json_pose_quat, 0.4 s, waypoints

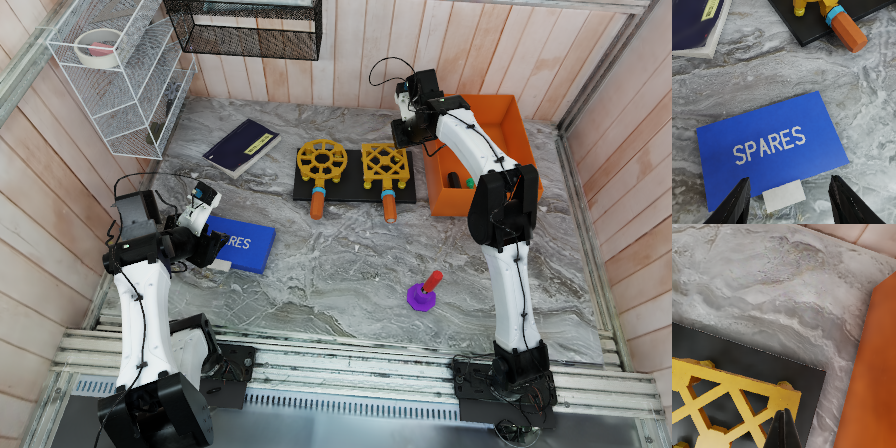R 564 -94 108, 50 19 -84, 35 -94 0, 0. L 222 305 153, 64 -30 -71, -43 -90 -1, 49. Camera -186 33 894, 52 3 -85, 7 -100 1
{"right": {"position": [0.564, -0.094, 0.108], "rotation": [0.051, -0.944, -0.171, -0.276], "gripper": 0.000}, "left": {"position": [0.222, 0.305, 0.153], "rotation": [0.081, 0.900, -0.207, 0.375], "gripper": 0.049}}

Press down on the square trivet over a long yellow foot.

{"right": {"position": [0.563, -0.092, 0.101], "rotation": [0.051, -0.944, -0.172, -0.276]}, "left": {"position": [0.221, 0.305, 0.152], "rotation": [0.081, 0.902, -0.205, 0.372], "gripper": 0.050}}
